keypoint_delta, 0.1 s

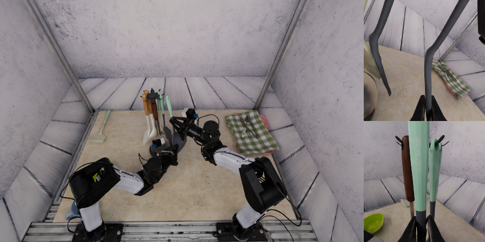R -40 588 531, -85 -14 51, 51 1 86, 11. L -32 731 486, 49 2 87, 74 -53 -40, 4. Camera 891, 0 74 67, 100 0 0

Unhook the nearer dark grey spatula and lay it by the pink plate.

R501501500504503507492503489 L501500500500503499507499496
